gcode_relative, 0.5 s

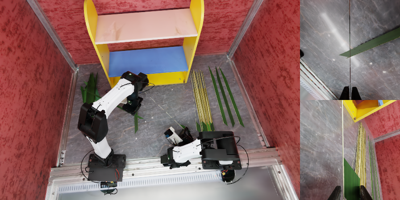R 154 -117 70, 93 -21 -29, 14 -52 84, 21. L 225 162 139, -20 7 -98, 87 -44 -20, 2. Camera -150 47 968, 48 3 -88, 1 -100 -2

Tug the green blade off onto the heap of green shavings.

T1 G91 G1 X13.9 Y-47.6 Z4.0 A20.1 B-3.8 C-6.4 S0.0
T2 G91 G1 X7.8 Y64.9 Z-7.6 A2.7 B1.0 C-7.0 S0.0
